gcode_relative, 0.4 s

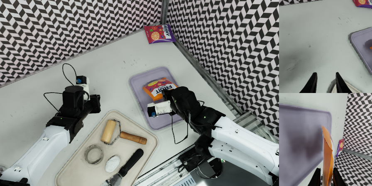R 267 -273 115, 83 -4 -55, 55 -1 83, 21. L 396 -6 111, 57 -49 -66, -49 -85 21, 32. Camera -3 -5 804, 42 -23 -88, -48 -87 -1

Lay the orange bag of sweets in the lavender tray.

T1 G91 G1 X0.6 Y-0.7 Z-1.0 A0.1 B-0.1 C-0.1 S16.4
T2 G91 G1 X0.0 Y0.0 Z0.0 A0.0 B0.0 C0.0 S32.9
